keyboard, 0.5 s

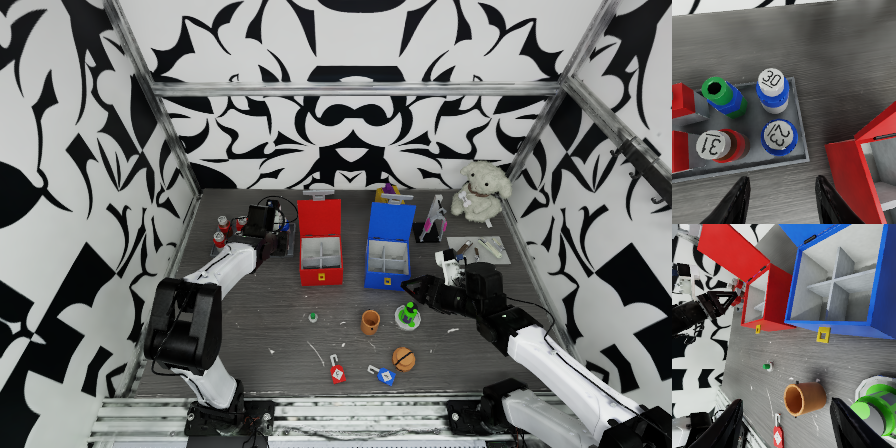R 200 732 387, -71 49 51, 63 77 12, 62. L -166 780 569, 8 75 66, 99 0 -12, 46. Camera 892, 1 78 63, 100 -1 0

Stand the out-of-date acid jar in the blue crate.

L> a7 f5 w8 i1
